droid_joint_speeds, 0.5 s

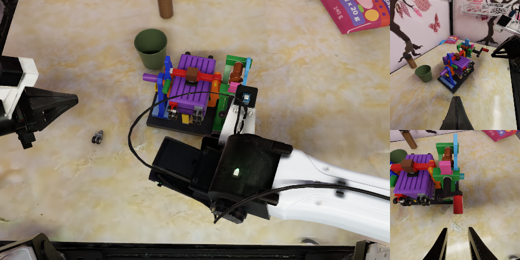R joints 69 92 78 -68 41 78, 210 -52 180, 66 -14 -74, -20 -98 0, 33. L joints 20 68 52 -51 72 65, 264 233 234, 45 -84 -29, -88 -47 1, 0. Camera -2 12 712, 41 1 -91, 1 -100 -1

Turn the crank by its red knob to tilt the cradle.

[0.00, 0.00, -0.01, 0.01, 0.00, 0.00, 0.63, 0.00, 0.01, 0.01, -0.03, 0.01, 0.03, 1.00]
